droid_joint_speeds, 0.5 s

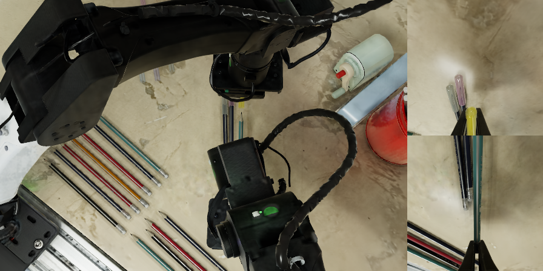R joints 54 108 75 -53 0 20, 209 -11 49, 3 7 -100, 57 -82 -4, 6. L joints -25 130 107 -69 4 -60, 382 110 38, -9 -4 -100, 57 -82 -1, 9. Camera 150 14 756, 19 14 -97, 61 -79 0

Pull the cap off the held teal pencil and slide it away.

[0.05, -0.29, -0.36, 0.07, 0.02, -0.89, 1.00, 0.54, 0.05, 0.08, -0.06, -0.01, 0.29, 1.00]
